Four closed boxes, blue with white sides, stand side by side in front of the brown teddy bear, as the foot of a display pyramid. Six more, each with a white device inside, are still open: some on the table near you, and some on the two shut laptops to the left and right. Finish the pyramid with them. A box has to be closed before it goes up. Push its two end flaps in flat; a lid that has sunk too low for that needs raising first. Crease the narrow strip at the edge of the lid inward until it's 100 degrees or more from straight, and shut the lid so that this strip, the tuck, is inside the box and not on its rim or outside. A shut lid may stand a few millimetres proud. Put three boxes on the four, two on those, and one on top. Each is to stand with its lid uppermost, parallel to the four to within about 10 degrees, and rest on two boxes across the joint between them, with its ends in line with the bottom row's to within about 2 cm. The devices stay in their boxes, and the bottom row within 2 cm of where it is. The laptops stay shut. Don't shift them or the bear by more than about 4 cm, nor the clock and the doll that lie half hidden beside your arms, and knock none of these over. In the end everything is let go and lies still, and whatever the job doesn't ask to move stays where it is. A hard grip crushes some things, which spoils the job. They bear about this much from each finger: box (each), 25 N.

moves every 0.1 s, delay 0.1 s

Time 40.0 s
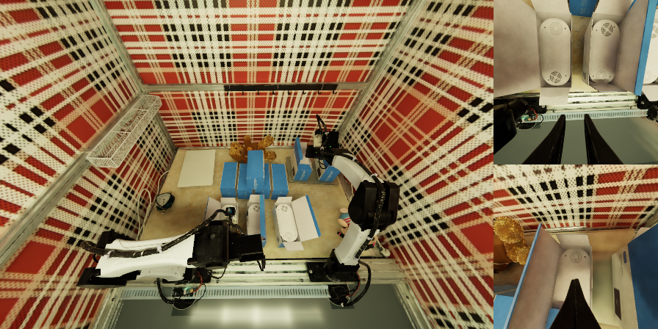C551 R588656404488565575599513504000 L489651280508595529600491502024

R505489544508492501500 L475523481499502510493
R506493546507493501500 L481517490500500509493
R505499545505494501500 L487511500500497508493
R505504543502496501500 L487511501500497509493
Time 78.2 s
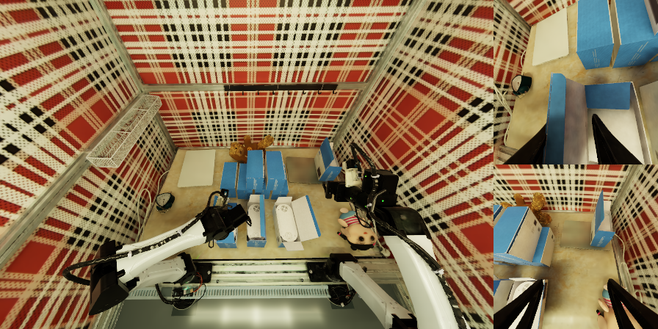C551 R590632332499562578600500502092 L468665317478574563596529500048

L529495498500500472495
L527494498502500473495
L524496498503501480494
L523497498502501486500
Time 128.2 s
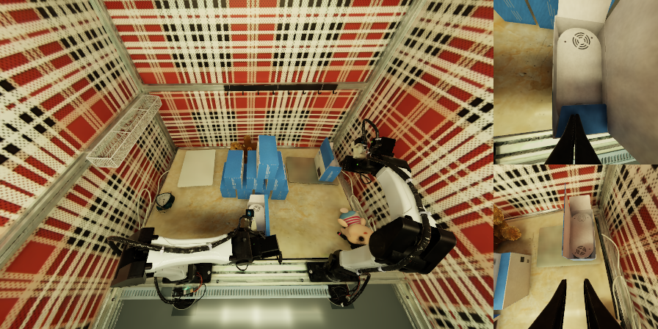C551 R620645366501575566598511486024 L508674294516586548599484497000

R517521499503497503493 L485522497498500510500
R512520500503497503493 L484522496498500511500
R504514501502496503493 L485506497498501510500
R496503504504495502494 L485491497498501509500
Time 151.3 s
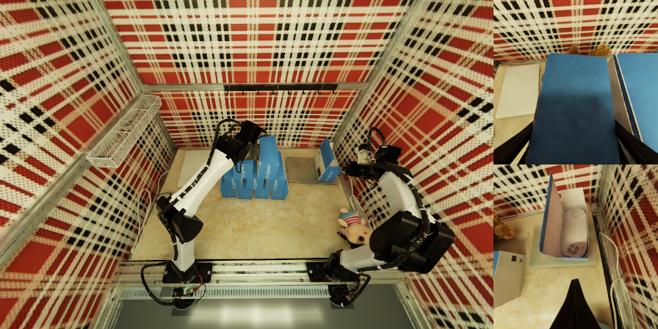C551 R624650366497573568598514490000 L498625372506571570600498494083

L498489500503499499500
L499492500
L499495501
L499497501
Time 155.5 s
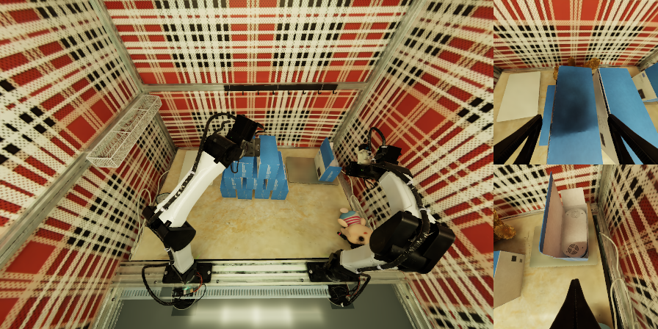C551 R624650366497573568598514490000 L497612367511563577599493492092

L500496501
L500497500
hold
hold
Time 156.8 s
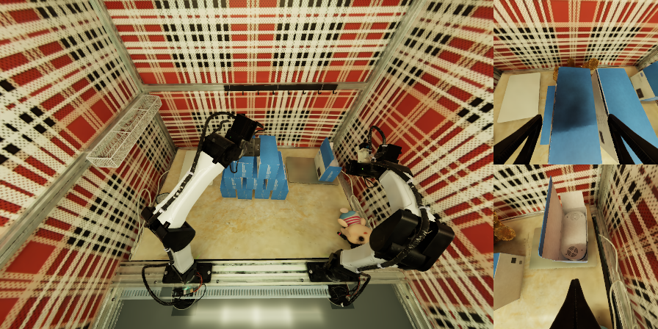C551 R626650370497573569598514490000 L496609364513563577599494488092

R503508541 L468479469501508500500
R500504544 L464488472500507501500
R496502544 L464495474499506502500
R483503532 L465501477499505502500
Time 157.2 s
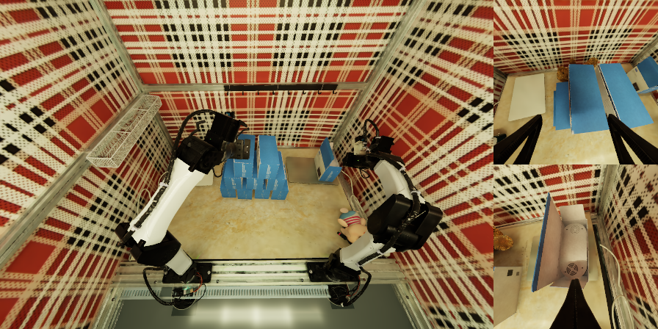C551 R626649384496572569599514491000 L485603356516562577599494484092

R472505521498502501500 L466505478500505501500
R464508511497502502500 L466508479500504501500
R463508510497503501500 L466507481502503500500
R477507506498503501500 L468507482503502499500
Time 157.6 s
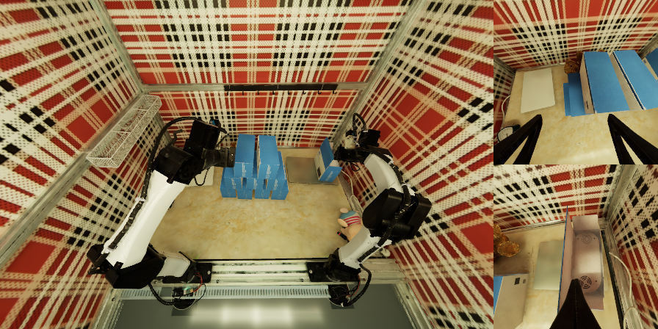C551 R615649389495572569599514492000 L473607350514564575599497484092

R490507503498504500500 L469510483503501499500
R509500490499504500500 L471512484503501499500
R520494479499503500500 L472513485504500499500
R518494479 L483507490503501499500
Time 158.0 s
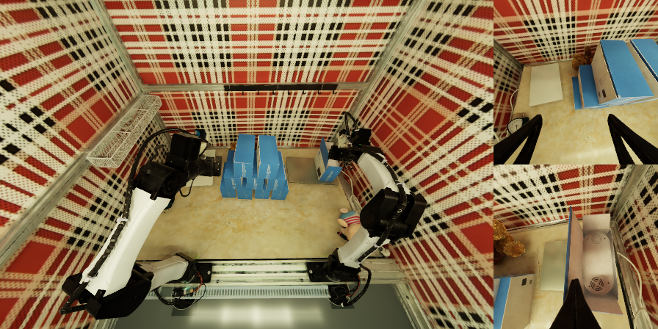C551 R614649389496573568598515490000 L461613344511564576599498487092

R519494475 L483507490504501499500
R516500473 L481510489504500499500
R515509468495497501500 L473520484503498500500
R515512467492497501500 L472521482503497500500
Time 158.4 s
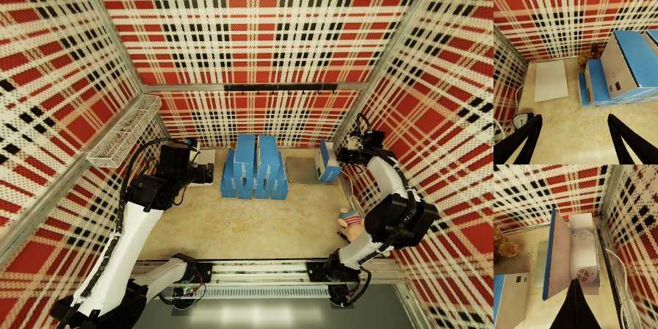C551 R622647382499572569598514487000 L453619340507564576600499491092

R506509476493497501500 L483510488504499499500
R498519479487496501500 L484512490503499499500
R494530479482496501500 L483517490503498499500
R495527482483497501500 L486516491
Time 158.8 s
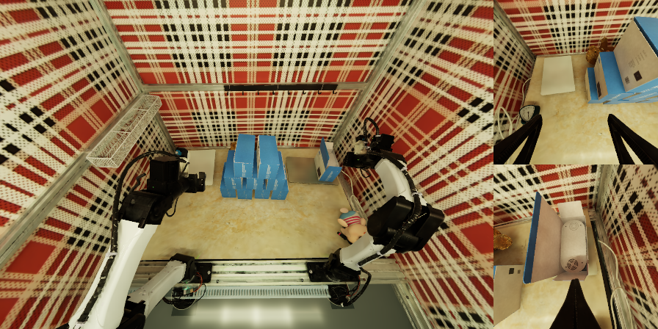C551 R625649376498578563598513487000 L445625335502563577600500497092

R497531485483498501500 L485518488502498499500
R498536485483498501500 L484518489503498499500
R499531488486499501500 L487517491
R499536492490499500500 L495508495
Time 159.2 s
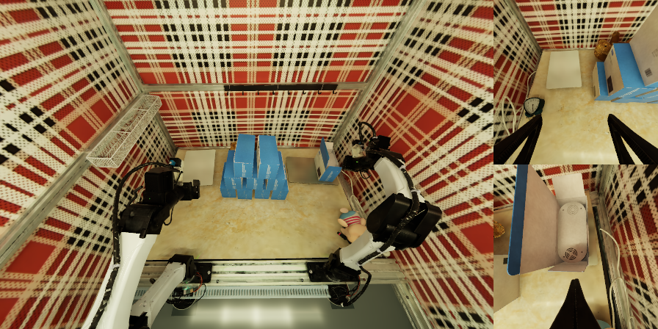C551 R625656373497584553598512487000 L438633330497564576600501504092

R499542496493499500500 L503497501503503499500
R500537506494499500500 L504497502503503499500
R503525518496499500500 L503498501502503499500
R505517528 L503498501502503499500
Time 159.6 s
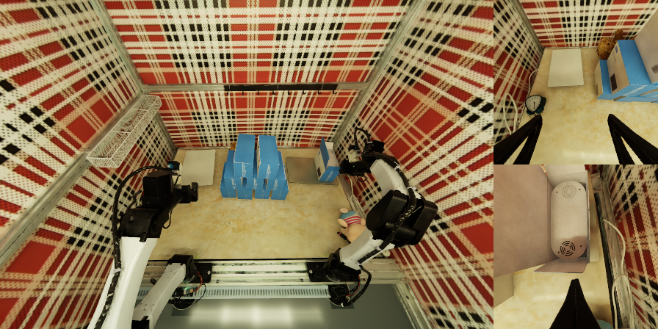C551 R626664373496587549598512486000 L438632331498563577600501502092

R504513532 L502499500
R501518526
R500525520
R500531511497501500500
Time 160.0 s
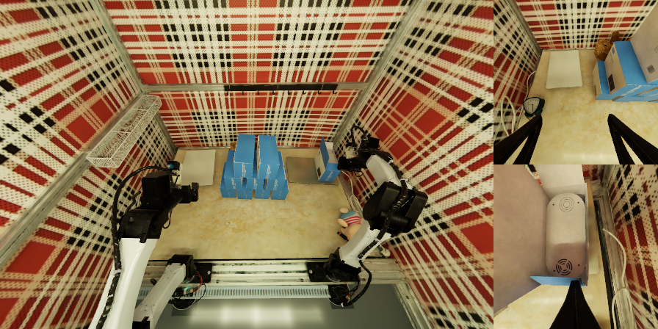C551 R627667381496586550599511488000 L439632331500562578600500500092

R499534507
R498524504
R497516501497500500500
R497499500496500501500
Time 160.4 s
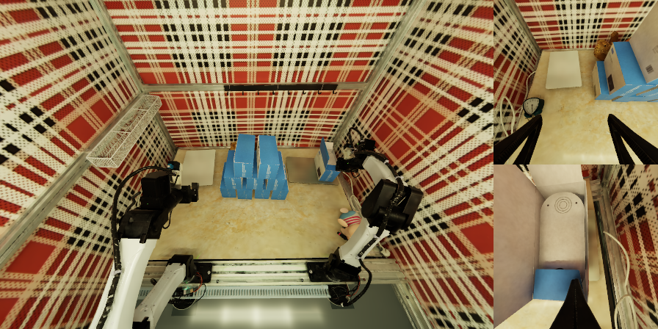C551 R628670383497586552599511487000 L439632331500562578600500500092

R496484499496500501500
R496474499496500501500
R494473501499501503514
R492481501499501505514
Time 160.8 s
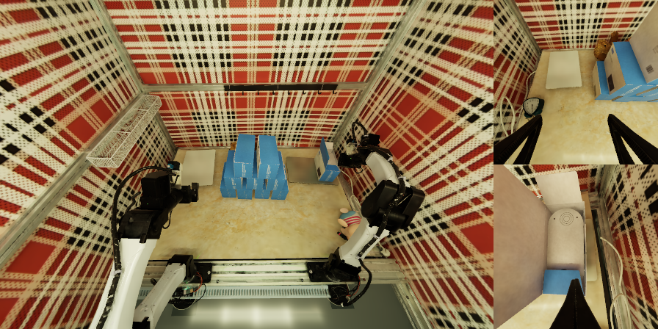C551 R629659386499584555599510487004 L439632331500562578600500500092

R491488501500502506510
R490489502501501507500
R491493502501501506500
R491497506502500506517
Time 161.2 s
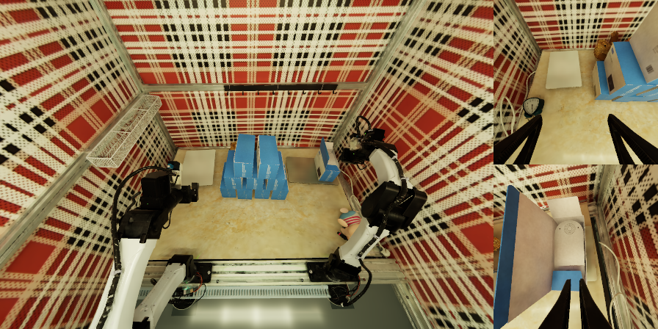C551 R628654387497582557598513486014 L439632331500562578600500500092

R492501508504501506517
R493502511505501506509
R494504512506501505500
R494505512506500505500
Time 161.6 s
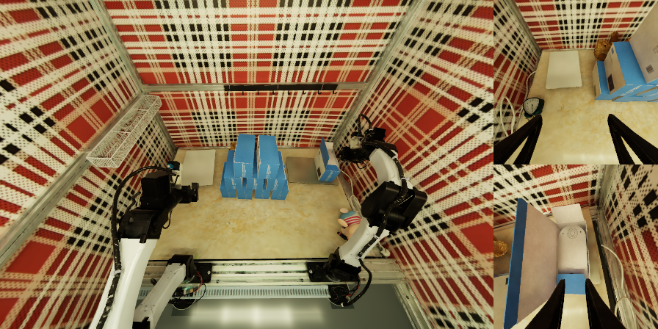C551 R628653389496579561597517485031 L439632331500562578600500500092

R494506511506500505500
R494504512506500505500
R494503509505500504500
R495502506503500503500
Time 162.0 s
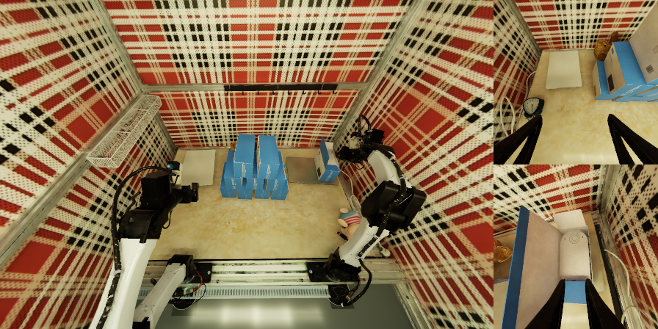C551 R627654392494575565597521485031 L439632331500562578600500500092

R495503503501500503500
R495503502
R495503501
R495503501
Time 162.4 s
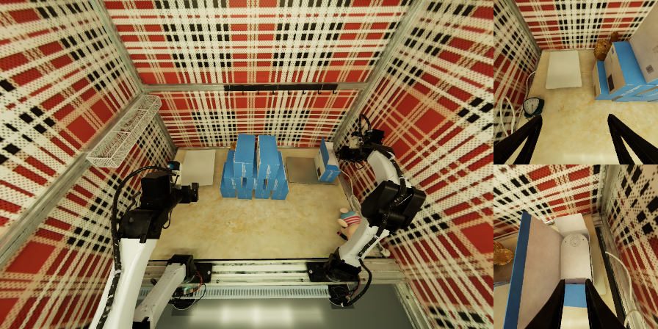C551 R627654392494575566596522484031 L439632331500562578600500500092

R495503501
R496504500
R497504500
R497504500
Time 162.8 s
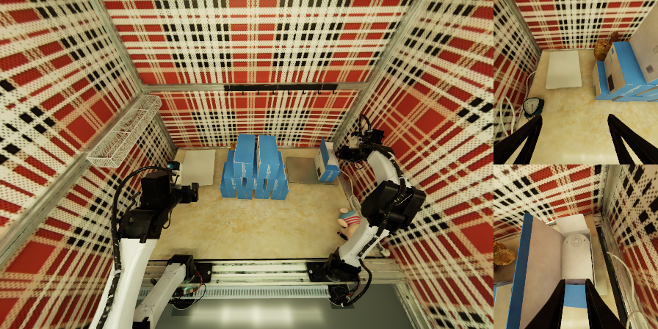C551 R627654393493574566596523485031 L439632331500562578600500500092

R498502500
hold
hold
hold
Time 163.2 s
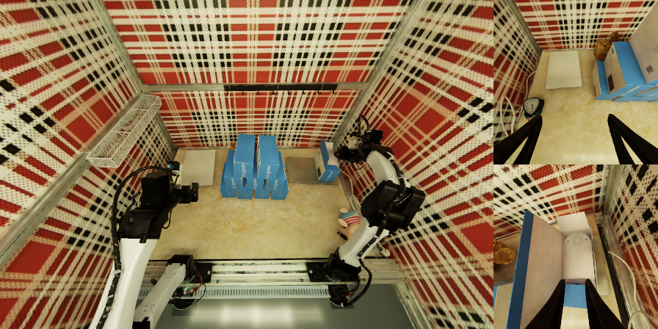C551 R626655393492575566596524485031 L439632331500562578600500500092

hold
R503499513503500501508
R505497527506501502508
R507495540509501503512
R507494547511502504508
R507492547511502504512
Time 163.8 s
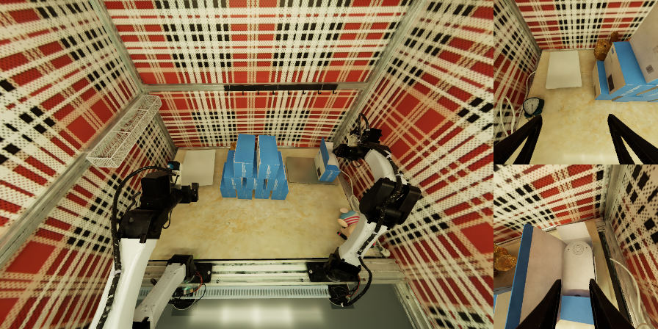C551 R627655401491570570595527485045 L439632331500562578600500500092

R506490546512502504508
R507489547512502504512
R507491546512502505508
R506501544509501504506
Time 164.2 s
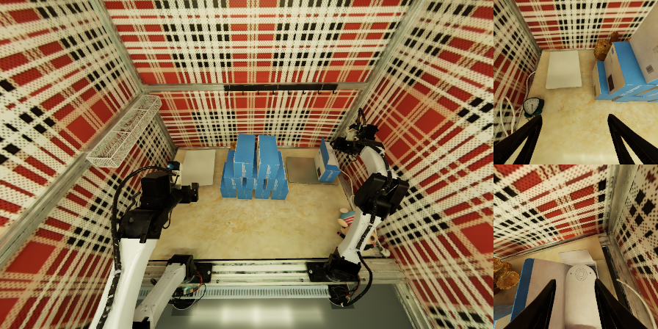C551 R629653415490562578594532487060 L439632331500562578600500500092

R505512539506501503500
R503522534503501501500
R502528531
R502519521
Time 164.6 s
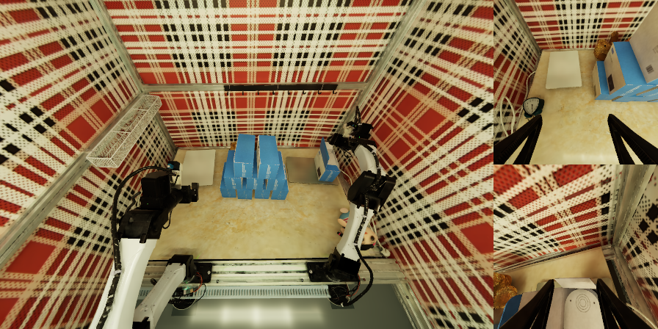C551 R630659426488558580593535488062 L439632331500562578600500500092

R503509512
R501501506
R498498505502501499500
R494499506
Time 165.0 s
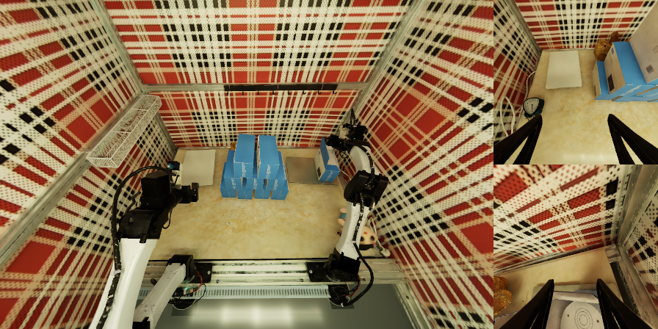C551 R629662428487559580593536488062 L439632331500562578600500500092

R491501505
R491483496
R490465485
R493462476501501499495
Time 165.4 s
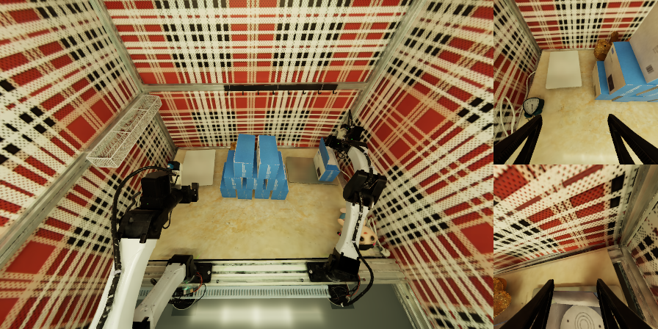C551 R627664429487559580592536488062 L439632331500562578600500500092

R496465469502501498495
R500478470503501498493
R506489476505501498493
R508500486506501497493
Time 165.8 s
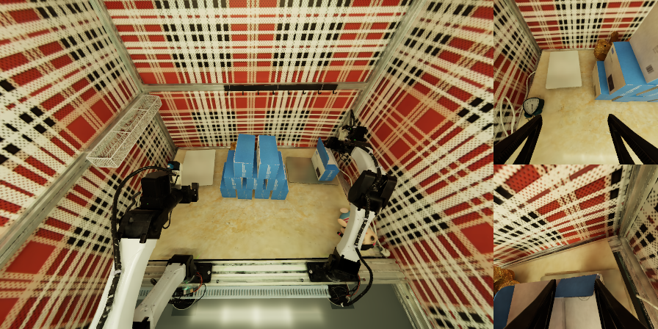C551 R624661418487561578592537487053 L439632331500562578600500500092

R510505492506500497493
R509511500507500497493
R510515503507500497493
R511516505507501496493
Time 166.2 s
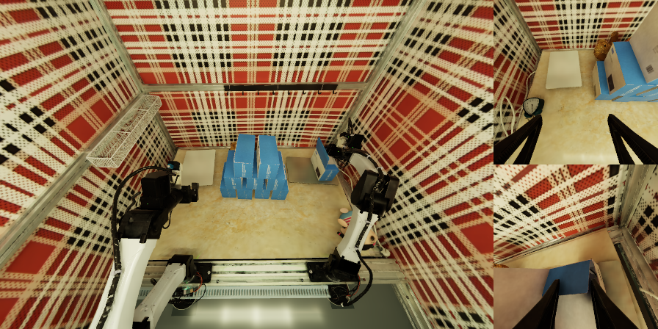C551 R623669416486560579592538488043 L439632331500562578600500500092

R511512503504502496493
R512512501502502497493
R512495500500502496495
R511479499500502496495
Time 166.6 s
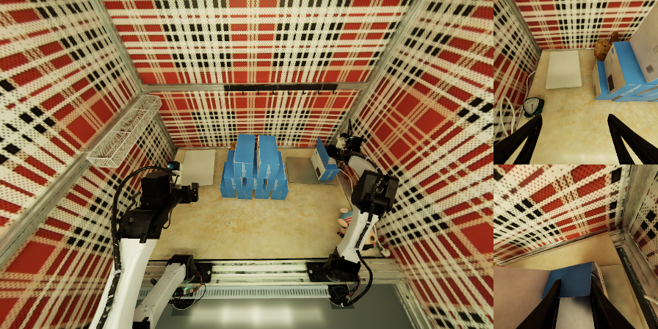C551 R623669417486557581592538489041 L439632331500562578600500500092

R511462498500501496506
R510447497500502496500
R511440492500501492500
R511436487500501487500
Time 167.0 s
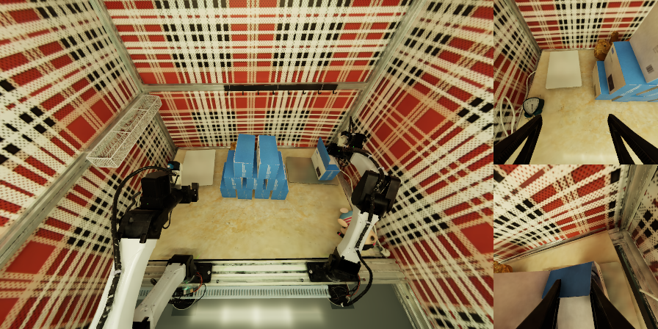C551 R624663415486562578592537487041 L439632331500562578600500500092

R511439479497500482500
R511439473496500477500
R511438469495499473514
R512440466494499471500
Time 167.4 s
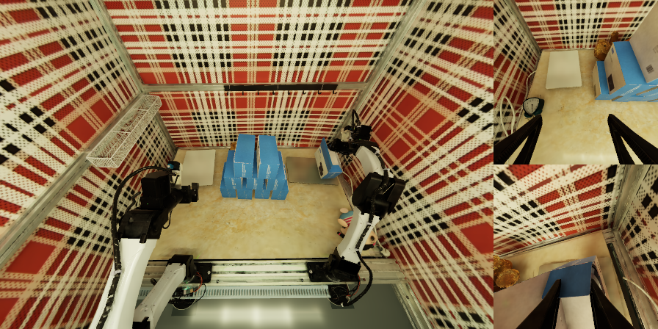C551 R625654410493569572596525486045 L439632331500562578600500500092

R510453472495499475509
R507474475493500480500
R507493479491501484500
R508501481491501485500
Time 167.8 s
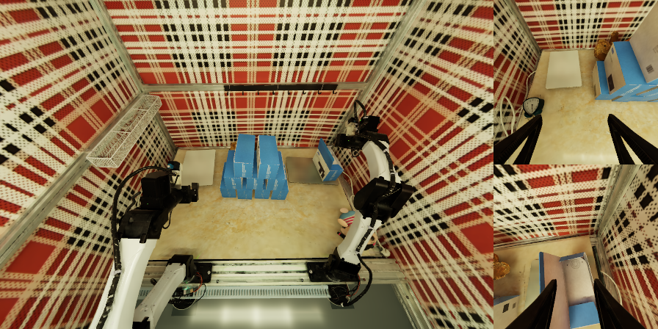C551 R626643404505571570599505488054 L439632331500562578600500500092

R508499484493501487500
R507496487495501490500
R506492489497501493500
R505489491499501495500
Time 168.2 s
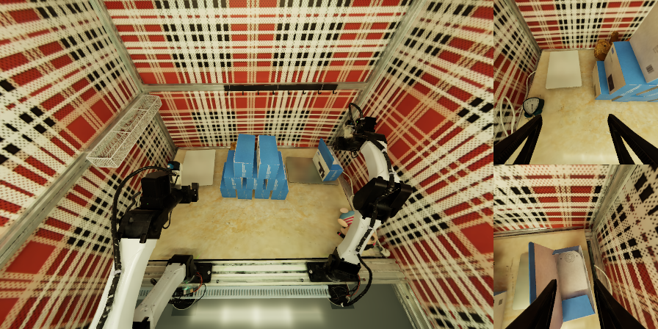C551 R627646402510574566599497488054 L439632331500562578600500500092

R504488492500501496500
R504488493500501496500
R504488493500501496500
R503488494500501497500
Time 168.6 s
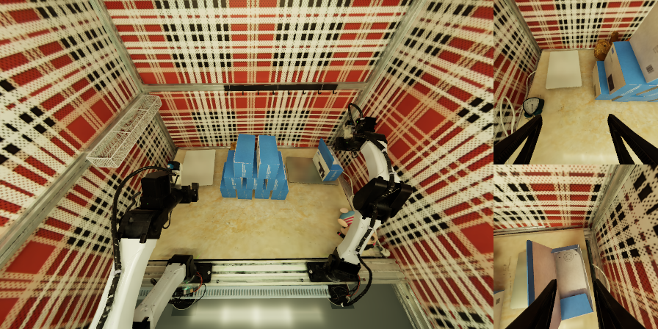C551 R628645401511575565599495488054 L439632331500562578600500500092

R502490496
R501494498
R501496500
R501497501
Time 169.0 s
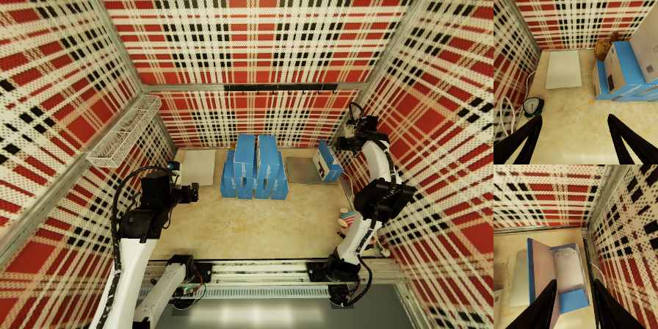C551 R628643400513575565599494488054 L439632331500562578600500500092

R500497501
R500498501
hold
hold
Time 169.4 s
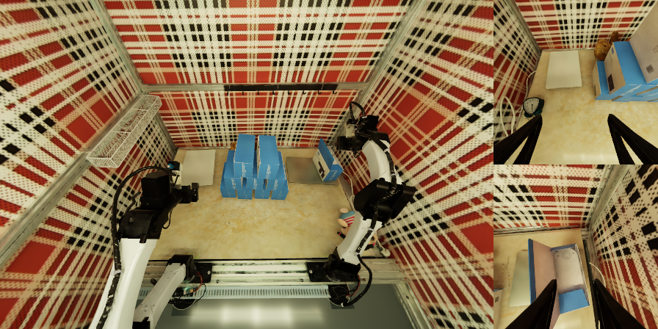C551 R628643400513574565599493488054 L439632331500562578600500500092

hold
R501501508506496504495
R501501514512492509495
R501514522516489512493
R503525527517487513493
R502524527516489511493
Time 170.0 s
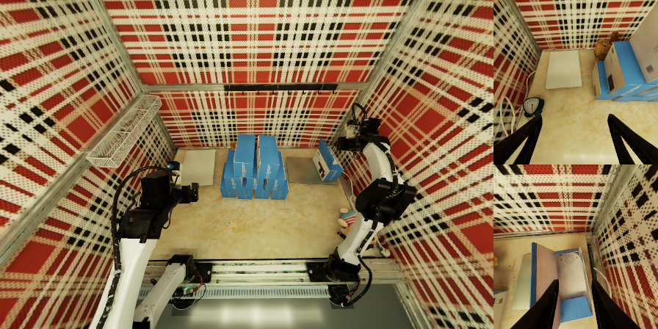C551 R629646403503569572600503493045 L439632331500562578600500500092

R498518533516488510493
R497518539516488510493
R497522546511491508493
R498525549505494507493
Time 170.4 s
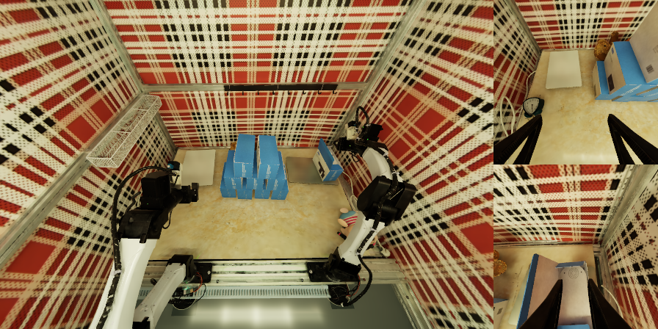C551 R628648412491557581599510504035 L439632331500562578600500500092

R498519551503497505493
R497515548501498504493
R492519531498498505493
R491528515494498505493
